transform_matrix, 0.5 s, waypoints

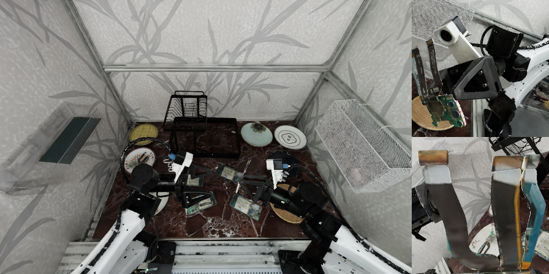R 205 -44 268, 47 88 -7, 63 -38 -68, 59. L 167 87 322, 4 -100 6, -93 -2 38, 94. Camera -42 80 795, 64 4 -77, 6 -100 0
right matrix: 0.624 0.626 0.468 0.205 -0.277 -0.382 0.882 -0.044 0.731 -0.680 -0.065 0.268; gripper: 0.059
left matrix: 0.374 -0.926 0.040 0.167 0.068 -0.015 -0.998 0.087 0.925 0.376 0.058 0.322; gripper: 0.094

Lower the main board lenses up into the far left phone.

right matrix: 0.292 0.941 0.173 0.166 -0.353 -0.062 0.934 0.008 0.889 -0.333 0.314 0.355; gripper: 0.053
left matrix: 0.318 -0.948 -0.026 0.157 0.067 0.049 -0.997 0.089 0.946 0.315 0.079 0.332; gripper: 0.095
